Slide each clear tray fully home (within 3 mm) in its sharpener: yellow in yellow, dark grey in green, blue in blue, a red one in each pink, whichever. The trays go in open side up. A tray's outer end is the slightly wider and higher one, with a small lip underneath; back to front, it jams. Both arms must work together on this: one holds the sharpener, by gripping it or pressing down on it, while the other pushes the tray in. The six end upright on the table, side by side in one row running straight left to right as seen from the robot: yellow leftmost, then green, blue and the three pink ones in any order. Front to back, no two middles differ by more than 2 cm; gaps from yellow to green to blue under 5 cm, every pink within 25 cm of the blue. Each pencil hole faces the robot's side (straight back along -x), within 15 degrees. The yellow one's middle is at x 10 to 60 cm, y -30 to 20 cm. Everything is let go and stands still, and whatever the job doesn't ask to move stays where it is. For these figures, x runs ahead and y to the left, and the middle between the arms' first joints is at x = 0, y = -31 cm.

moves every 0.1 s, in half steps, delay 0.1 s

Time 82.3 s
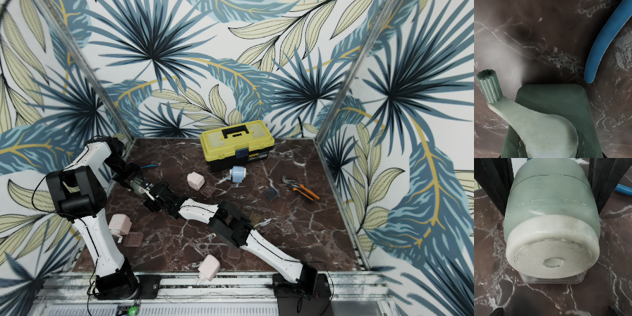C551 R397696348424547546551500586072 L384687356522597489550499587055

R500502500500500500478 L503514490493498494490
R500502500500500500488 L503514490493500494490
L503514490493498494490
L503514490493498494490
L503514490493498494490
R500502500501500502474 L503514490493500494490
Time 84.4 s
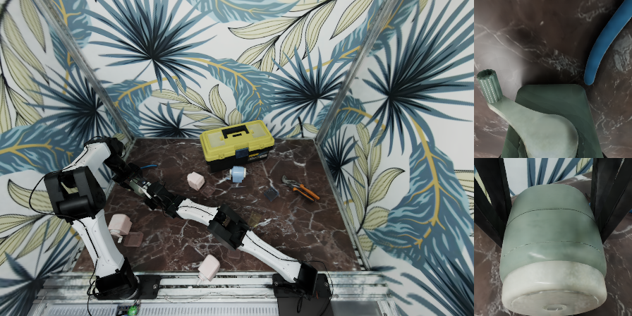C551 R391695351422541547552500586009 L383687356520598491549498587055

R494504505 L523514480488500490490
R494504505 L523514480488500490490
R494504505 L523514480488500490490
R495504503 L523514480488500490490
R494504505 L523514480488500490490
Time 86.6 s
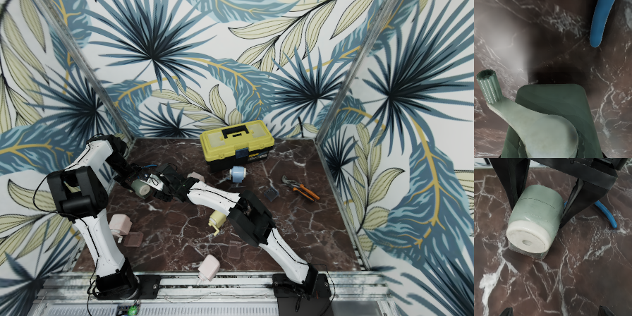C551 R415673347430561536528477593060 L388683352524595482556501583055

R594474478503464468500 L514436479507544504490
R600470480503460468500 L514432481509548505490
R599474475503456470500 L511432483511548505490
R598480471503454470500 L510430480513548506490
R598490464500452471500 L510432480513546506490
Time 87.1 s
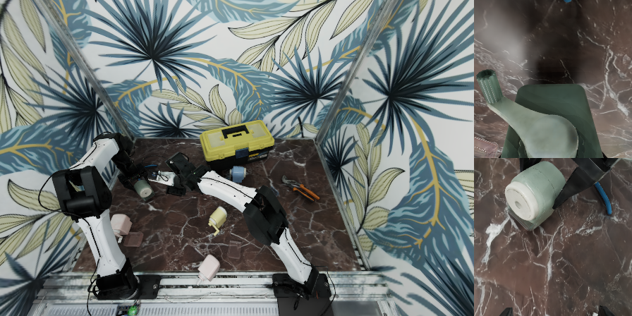C551 R429667347435571527506470595060 L393681349520595476576500565055

R595496461498450472500 L509438476511546505490
R593498461497448476509 L510446474509548505490
R593498461494448479509 L509452471507548504490
R592496456493448481505 L508456473507548504490
R591494452490446485500 L507456475509548505490
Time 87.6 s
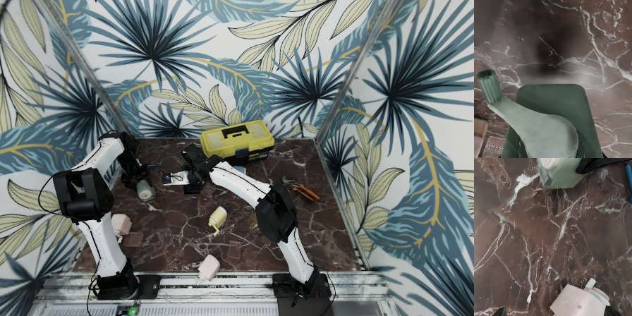C551 R444666345441580513478469592068 L397679346513596474591499542055

R591494448489446488500 L505462476509546505490
R592494444486446490500 L506466481511546505490
R590494441483446493500 L504474487511544505490
R592496436478446496500 L503482490511544505490
R592500429475448499500 L500484492509536505490
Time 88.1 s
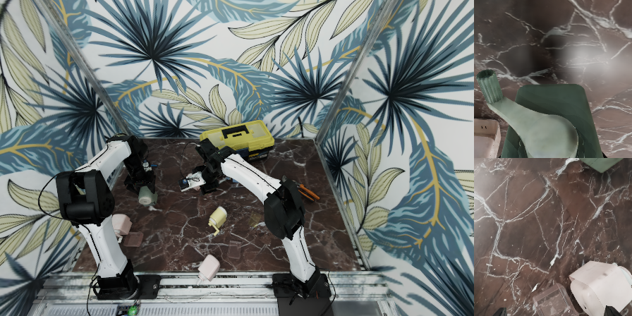C551 R459667341447585495451474583068 L401680341506595469599499515055

R591502425473450500500 L500486492507526504490
R588508420468452501500 L496486501510516503490
R587512417464456502500 L491486508513510504490
R578518419460462501500 L490486514515506505490
R571524423458470500500 L490484514513504504490
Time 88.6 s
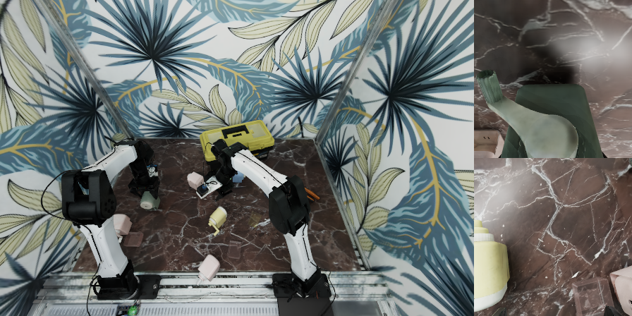C551 R473670335453584474430482570068 L403685338502594466600498502055

R558524430461478499500 L490478514513502504490
R546530436461486497500 L490476514513502504490
R537530444464490496500 L491478510512502503490
R531528451464496496500 L491478510512502503490
R530524457466498494500 L491478510510502503490
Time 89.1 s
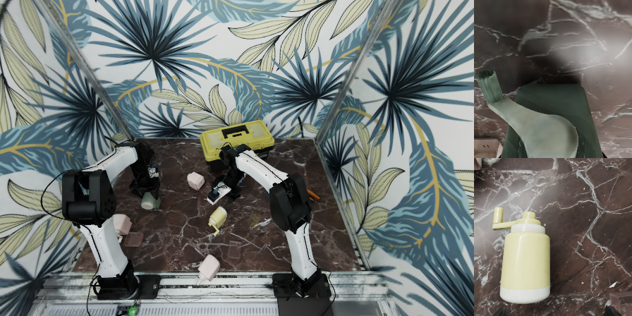C551 R481675329457582461423489562068 L403686338502595468600499502055

R527516460470500495500 L491482510510502503490
R522508463472500496500 L491486510510502503490
R519504464474500496500 L491490510510502503490
R517502465474502496500 L491492510510502503490
R517502465474502496500 L491494510510502503490
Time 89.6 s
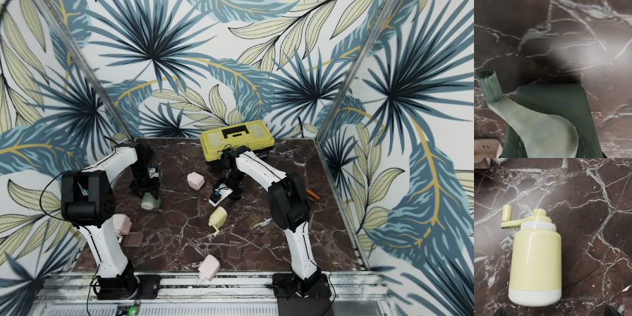C551 R482677328459581458422492562068 L403686338502595469600499502055

R517502465474502496500 L490496512508502502490
R515504469476502497500 L490498512507502504490
R514502475482500497500 L490500512507502504490
R508498481488500499500 L490500512507502504490
R503496488 L490500512507502504490
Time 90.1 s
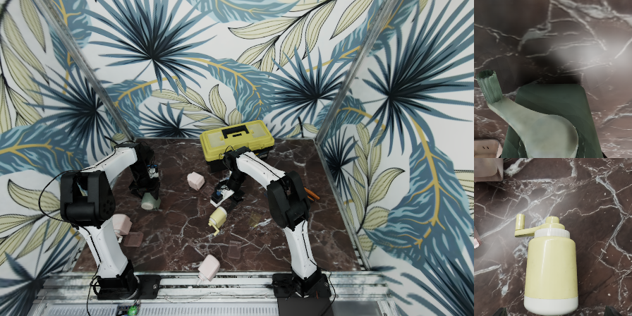C551 R484678325459577451422498563068 L403687338502595469600499502055

R502498494 L490500512507502504490
L490500512507502504490
L490500512507502504490
L490500512507502504490
L490500512507502504490
L490500512507502504490
R516486524506508502500 L490500512507502504524
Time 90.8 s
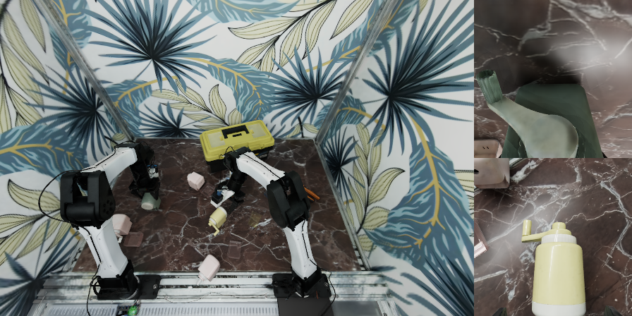C551 R484677323459576449422500563068 L403687338502595469600499501055

R533472545507516504500 L490498512507502504524
R537466551507518504500 L490498512507502504521
R544454555510520507500 L492490514507502504500
R542440554514518508500 L492490512506502502500
R547432558516520511500 L493488508
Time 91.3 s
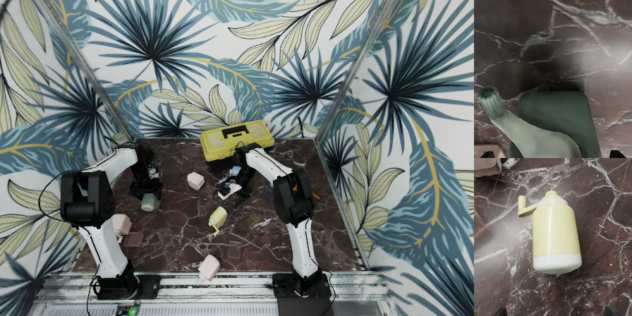C551 R492676331454576454430500571068 L402688339501596470600500501078

R531436543514514510500 L496488507
R537434542516516509500 L497482503
R542434542516516509500 L498476499500498500500
R552430549518518510500 L500472494
R541436539517514507500 L501474490
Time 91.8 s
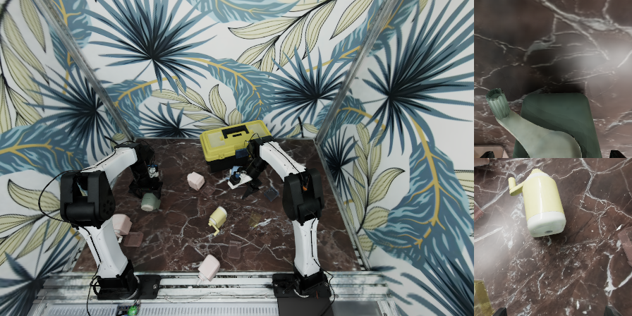C551 R501671340446576463439496579068 L402687340500596472600500500078

R547438539517516507500 L501470484494498500500
R550438534517516505500 L501462484
R559434540519520506500 L500454485
R545440532519516506500 L498462485
R551440532519518506500 L499458483
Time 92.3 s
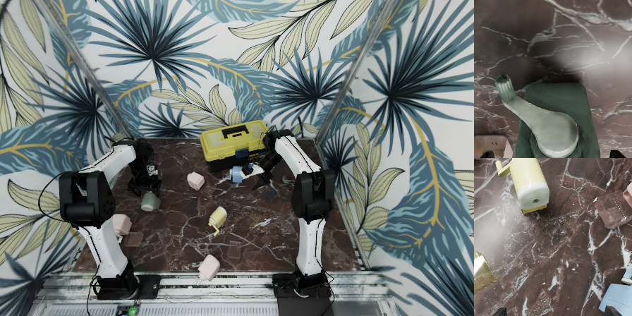C551 R512665348441576474450491586068 L402683340500596471600500500078

R555444531518518503500 L500452485
R567442534518520503500 L501442490
R550448527518514503500 L500452487
R553456524516516503500 L500444485504498499500
R554464522512516501500 L500438485508498500500
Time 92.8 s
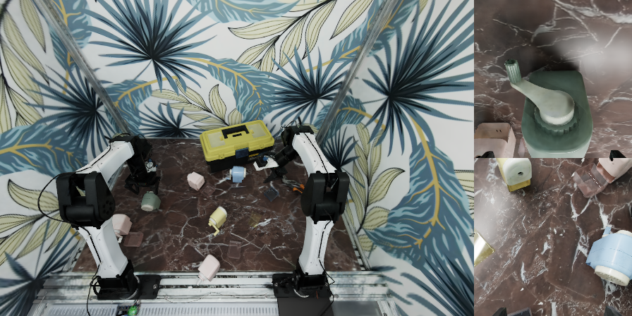C551 R525661354437577485462487592068 L402678340500596471600500500078

R539466518512512501500 L513430506520500504500
R523468513513506500500 L524430526531502507500
R504470507513502500500 L545440538539504509500
R496470505513498500500 L561450547543504511500
R494470505513498500500 L551462544539500509500
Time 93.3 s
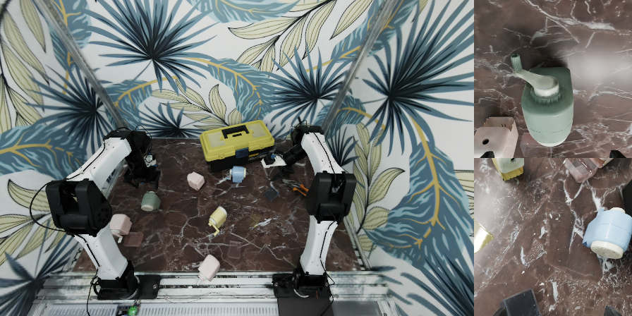C551 R532660356436576490468486594068 L406668343496599485600504496078

R494470505513498500500 L558470544538500507500
R495472503511498499500 L562474543538500505500
R495478503508498500500 L569476541536502504500
R496488501 L580482534535502502500
L579488528533502501500
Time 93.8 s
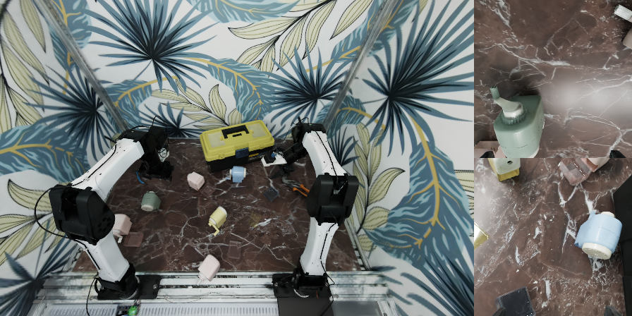C551 R531656356437577494468481593068 L420664351491599505599509490078

R499504498 L576492525529500500500
L580494519530502498500
L582494520528500496500
L581498516526500495500
L584496512526500495500
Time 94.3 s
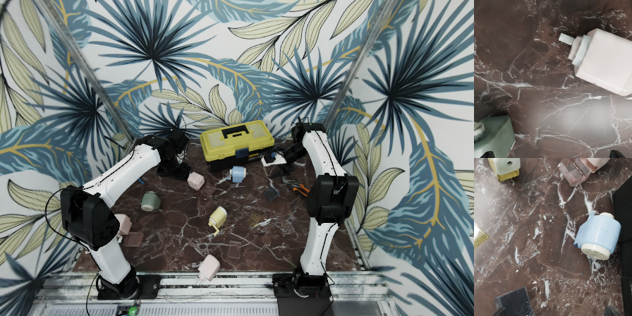C551 R531656356437577494467481593068 L437664353491598519598512485078

L583502508526500495500
L580506505523500494500
L581508501523500494500
L584508500523500492500
L580514497521500492500
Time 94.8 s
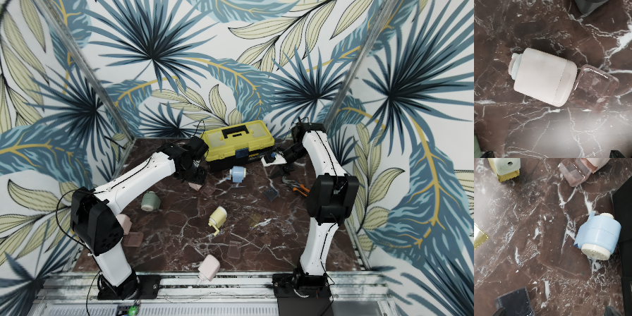C551 R531656356436577494467481593068 L454665352495595531597512480078

L582518491519500491491
L582518491517500491491
L580520490517500491495
L580526484515500492500
L579530480515500492500
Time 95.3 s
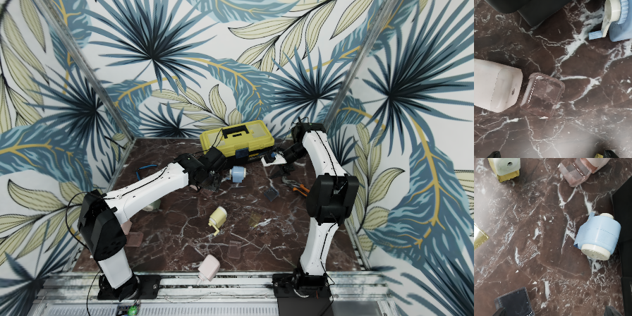C551 R531656356436577494467481593068 L470666347501592540596510475069

L578530477513500491500
L577530473514500489500
L576530470514500489500
L571530471514500489500
L572530467514500489500
